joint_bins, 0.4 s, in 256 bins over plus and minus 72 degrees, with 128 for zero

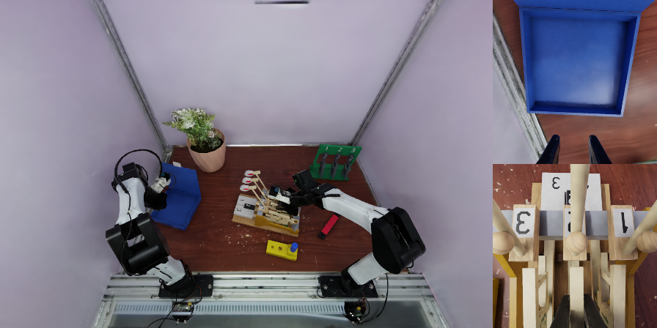R joints 29 91 58 -28 -26 -42, 290 -64 99, 17 59 -79, 97 -24 3, 10. L joints 30 90 76 -68 8 46, 276 437 142, 19 -6 -98, -29 -96 0, 24. Camera -123 67 884, 64 1 -77, 0 -100 -1

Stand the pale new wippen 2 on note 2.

129 128 127 129 130 129 0 128 128 128 128 128 128 72
